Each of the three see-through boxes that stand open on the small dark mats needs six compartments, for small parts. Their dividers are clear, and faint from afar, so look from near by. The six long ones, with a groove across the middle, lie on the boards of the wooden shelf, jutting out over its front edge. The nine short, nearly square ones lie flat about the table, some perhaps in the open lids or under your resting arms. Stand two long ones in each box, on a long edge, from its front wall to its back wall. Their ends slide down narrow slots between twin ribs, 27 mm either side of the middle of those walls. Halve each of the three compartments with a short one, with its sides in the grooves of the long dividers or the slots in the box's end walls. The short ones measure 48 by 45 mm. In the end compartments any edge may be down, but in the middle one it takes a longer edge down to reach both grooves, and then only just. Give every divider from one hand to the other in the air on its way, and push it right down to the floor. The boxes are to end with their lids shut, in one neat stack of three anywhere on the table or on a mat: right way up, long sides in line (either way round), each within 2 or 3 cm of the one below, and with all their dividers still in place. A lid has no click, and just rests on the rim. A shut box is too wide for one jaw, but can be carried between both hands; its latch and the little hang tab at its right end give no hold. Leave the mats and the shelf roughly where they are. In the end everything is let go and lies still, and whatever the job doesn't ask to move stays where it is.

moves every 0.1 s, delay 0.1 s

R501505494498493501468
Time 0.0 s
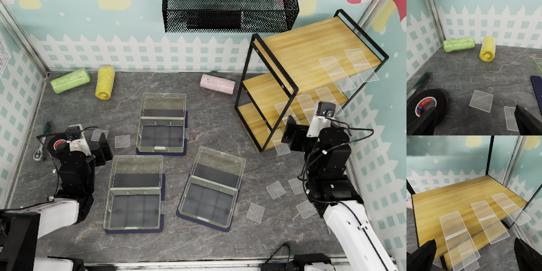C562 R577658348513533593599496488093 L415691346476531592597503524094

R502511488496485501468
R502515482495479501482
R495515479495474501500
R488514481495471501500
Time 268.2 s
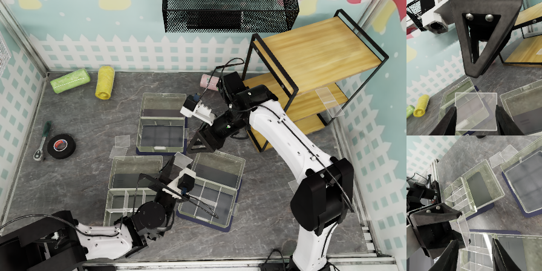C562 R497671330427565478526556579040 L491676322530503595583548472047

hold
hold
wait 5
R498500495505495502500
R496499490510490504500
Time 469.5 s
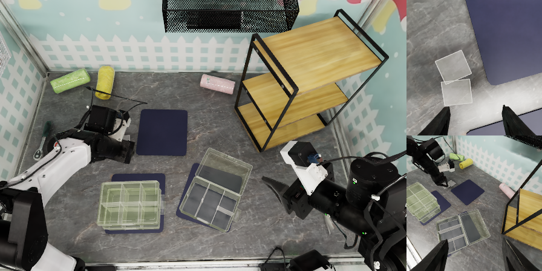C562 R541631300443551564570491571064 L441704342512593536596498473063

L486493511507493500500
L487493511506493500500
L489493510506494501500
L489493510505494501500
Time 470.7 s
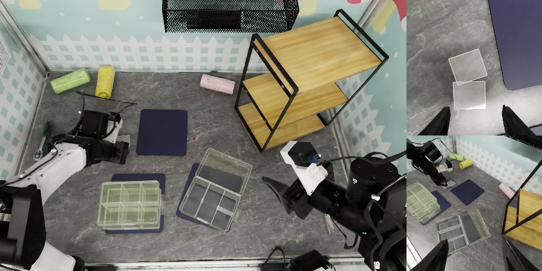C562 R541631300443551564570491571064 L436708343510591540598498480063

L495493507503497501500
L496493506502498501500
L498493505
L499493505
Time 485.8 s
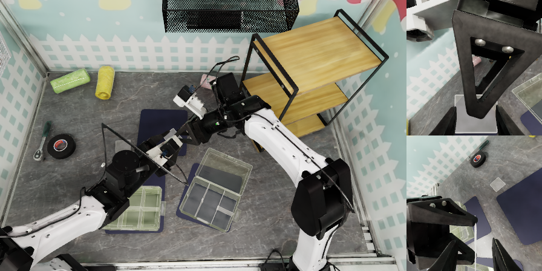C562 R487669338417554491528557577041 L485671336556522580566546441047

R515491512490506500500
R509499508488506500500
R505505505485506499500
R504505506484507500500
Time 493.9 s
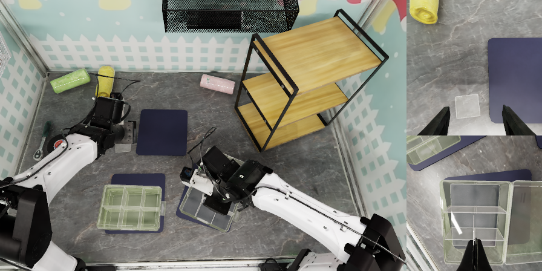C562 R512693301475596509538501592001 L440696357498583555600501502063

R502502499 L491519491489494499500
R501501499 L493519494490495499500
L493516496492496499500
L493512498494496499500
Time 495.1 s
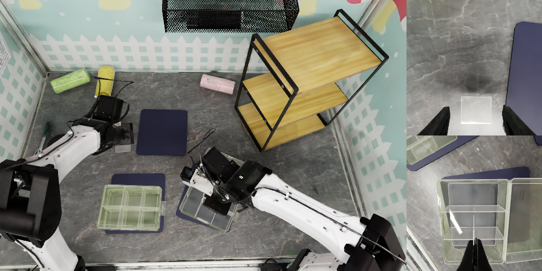C562 R513693301477597510540500592001 L436706356494590544599500512063

L498501498497499500500
L498501498497499500500
L498501497
L498502497
L498502497
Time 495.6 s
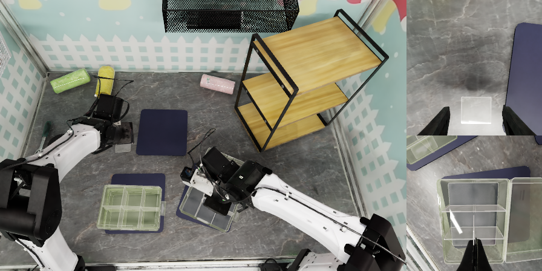C562 R513693301477597510540500592001 L436706356494590543599500513063

L499502498
hold
hold
hold
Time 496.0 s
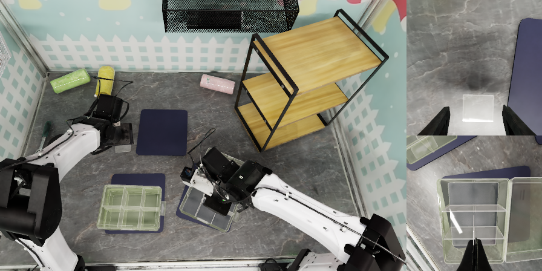C562 R513693300477597510540501592001 L435707355494591541599501513063

hold
R500503501 L502507495
R500506501501500501500 L504513490501501499500
R501508502 L505518486
R501509502 L507518485
R502508501 L507507493503502499500
R501506501 L507502500505502499500
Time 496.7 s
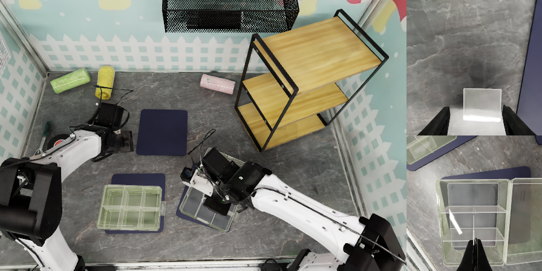C562 R513694301476597510540500592001 L435713351494592538599501514063

R502506501 L506502502505501499500
R502506500 L505504501504501500500
R502506500 L505506500
R502504500 L505505499
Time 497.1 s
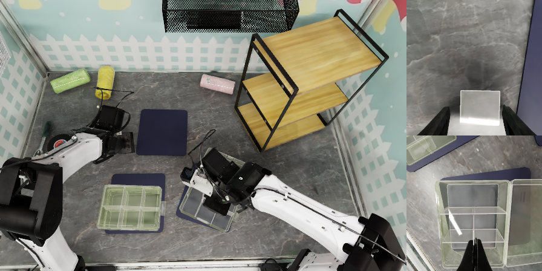C562 R512695301476597510540500592001 L436714351495591540599500513063

R501502501 L504508498
L503511497
L503512496
L503511495
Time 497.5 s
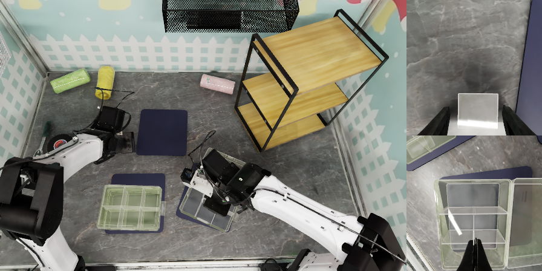C562 R513696301476596510540500592001 L436715352495591542599499513063

L503507496
L503505497
L503505497
L503505496
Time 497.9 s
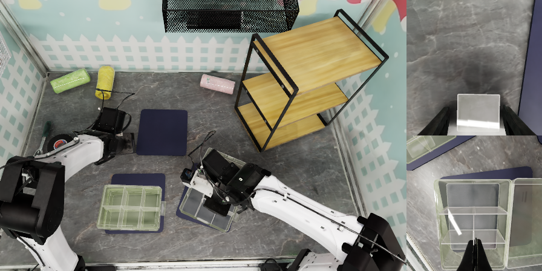C562 R513696301476596510540500592001 L436716352495591542599499513063

L502505496
L501505496
L501505495
L500504495
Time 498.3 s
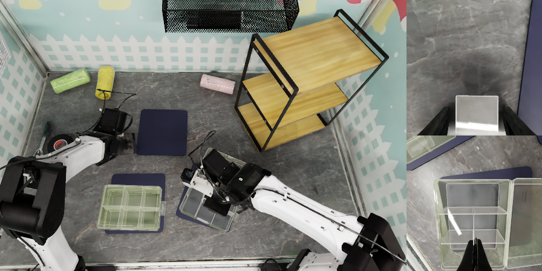C562 R513696301476596511540500592001 L436716353494590544599500513063

L500504494497501499500
L500505494497501499500
L501505494497501499500
L501504494497501499500
R501502499 L501504494497501499480
R501503499 L501504494497501499480
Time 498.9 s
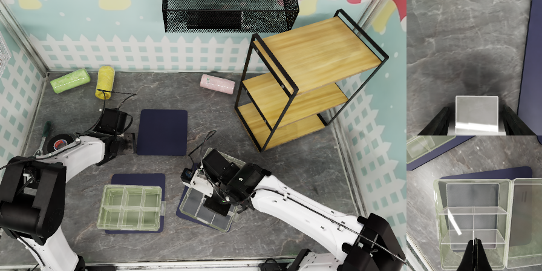C562 R513696301476596510540500592001 L436716353494590544599501513059

R500504499 L501504494497501499488
R499503501 L502504494497501499500
R498503502 L501504494497501499500
R498503502 L502504494497501499500
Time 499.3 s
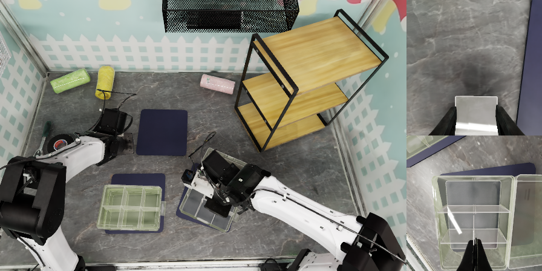C562 R513697300477597510540500592001 L436716353494589544599501513047

R498504501 L501504494497501499507
R498506501 L502504494497501499500
R498506501 L502504494497501499500
R498506501 L502504494497501499500
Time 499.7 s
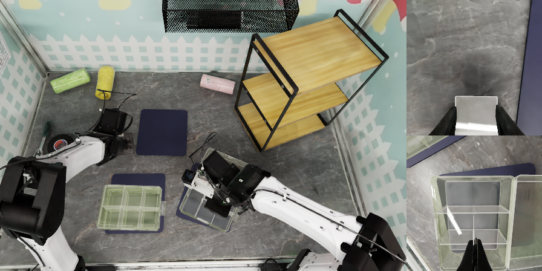C562 R513697300476597510540500592001 L436716353494589544599501513047

R498506501 L501504494497501499500
R498506501 L501504495497501499500
R498506501 L502504494497501499500
R498506501 L502504494497501499500
R498505501 L502504494497501499500
R498505501 L502504494497501499500
R498505501 L502504494497501499500
R498505501 L502504494497501499500
R498505501 L501504494497500499500
R498505501 L501504494497501499500
R498505501 L501504495497501499500
R499500501 L501493494497501499500
R500496500 L502484494497501499500
R500493500 L502476496
R500493500 L500476499
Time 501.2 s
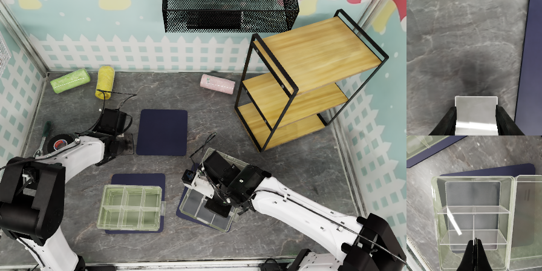C562 R513697300476596510540500592001 L437716351496591541599499511047

R500492500 L497471505
R499491501 L497467510505498502500
R499490501 L496464514507498502500
R499490501 L496461518509498503500
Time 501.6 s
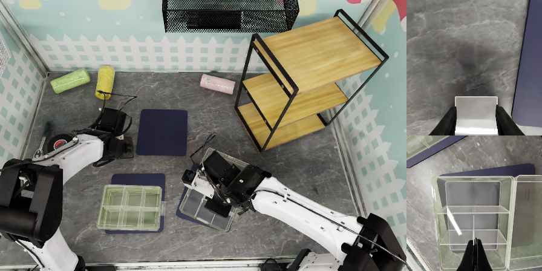C562 R513697300476597510540500592001 L438716346498595532599499510047

R498490501 L496459522512498503500
R497489502 L496457525513498502500
R497488503 L496456526514498502500
R497490502 L496456526514498502500
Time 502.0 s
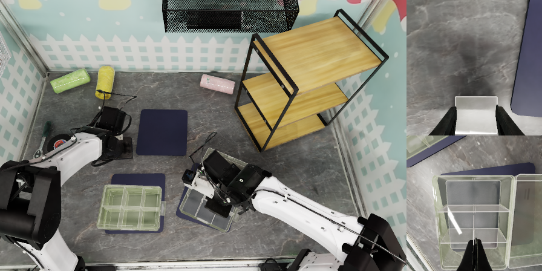C562 R513696301476596511540500592001 L438713345498595530599499510047

R499494501 L496459526514498503500
R499495500 L495462526514498503500
R499495501 L495465526514498503500
R499495501 L495466526514498503500
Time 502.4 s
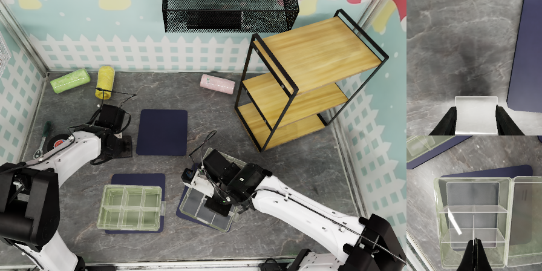C562 R513695300476597510540500592001 L438712345498595530599499510047

R499496501 L496466527514498503500
R499498500 L495466527514498503500
L496469524513498503500
L496479517510498503500
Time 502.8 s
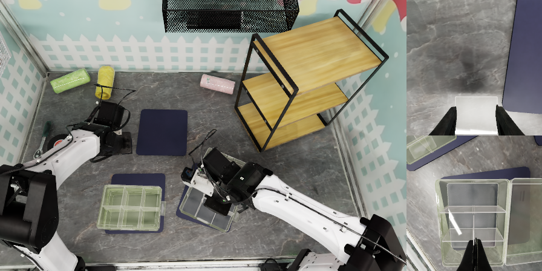C562 R513694301476596510540500592001 L438707348498593536599498510047

L496491509505498502500
L497500504
L499502502
L500502501
